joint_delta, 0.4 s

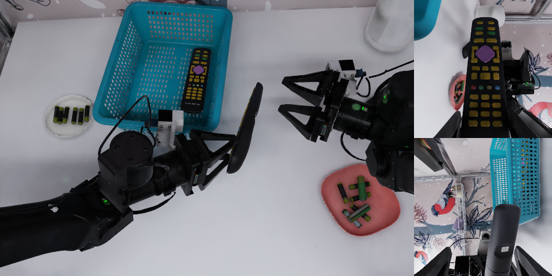R joints 4 97 41 47 -60 85, 383 -130 187, 42 91 -8, -8 -5 -99, 72. L joints -40 90 33 45 20 -88, 288 -22 163, 47 -86 -21, 13 -17 98, 51. Camera 10 -15 724, 47 4 -88, 3 -100 -3

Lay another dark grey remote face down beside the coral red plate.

R492503493600458559501 L508472471598543475459
